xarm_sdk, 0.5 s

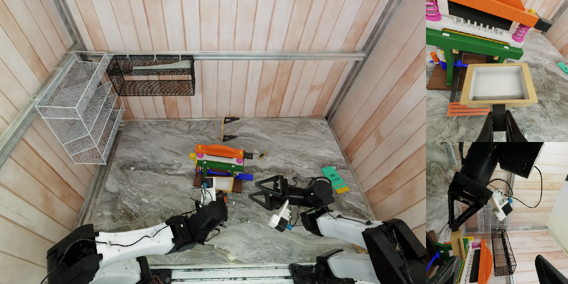R 211 -75 225, 11 99 10, -4 -10 99, 85. L 234 37 146, 82 -37 -44, -24 -91 32, 14. Camera -123 71 887, 63 -2 -78, -2 -100 0
right.set_servo_cartesian([210.7, -75.1, 224.5, 84.2, 1.6, 173.6])
right.set_gripper_position(772)
left.set_servo_cartesian([234.0, 36.7, 146.3, 143.9, -57.0, 16.5])
left.set_gripper_position(125)

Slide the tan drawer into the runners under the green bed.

right.set_servo_cartesian([210.9, -75.1, 224.8, 84.2, 1.7, 173.6])
right.set_gripper_position(776)
left.set_servo_cartesian([265.1, 53.2, 109.5, 179.2, -60.2, -9.8])
left.set_gripper_position(0)
